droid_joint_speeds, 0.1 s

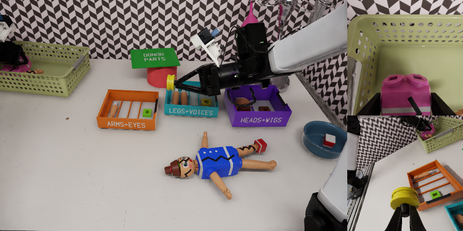R joints 12 98 56 1 -68 -15, 341 -71 154, 8 96 -26, 89 -19 -41, 12. L joints 20 137 116 -28 19 21, 599 458 73, 68 -11 -72, -15 -99 0, 60. Camera -157 -24 480, 76 -5 -65, -4 -100 3

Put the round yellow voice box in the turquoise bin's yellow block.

[0.00, 0.00, 0.00, 0.00, 0.00, 0.00, 1.00, -0.02, 0.03, 0.07, -0.07, -0.05, 0.00, 0.22]
